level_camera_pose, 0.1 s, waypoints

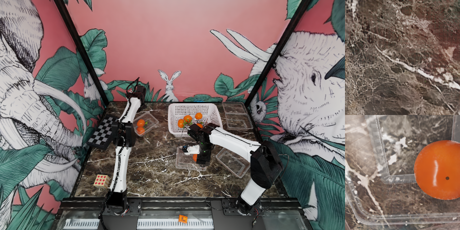R 183 785 340, 9 99 -9, 24 6 97, 79. L -255 793 701, -36 86 36, 73 2 68, 79. Camera 882, 1 77 64, 100 -1 0
R546696335509599491524506597079 L436698425464586536573502568079

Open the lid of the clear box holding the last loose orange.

R541693340499600501524499597080 L436698425464586537574502568080
